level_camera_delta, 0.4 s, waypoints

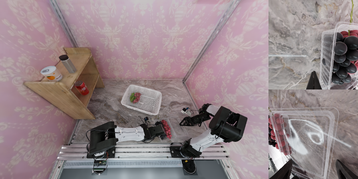R 416 756 239, -62 78 -8, 76 63 17, 79. L 157 755 179, 40 88 28, 86 -46 21, 0. Camera 798, 0 77 63, 100 0 0

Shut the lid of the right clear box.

R480503498501502499501 L505505504500502500500
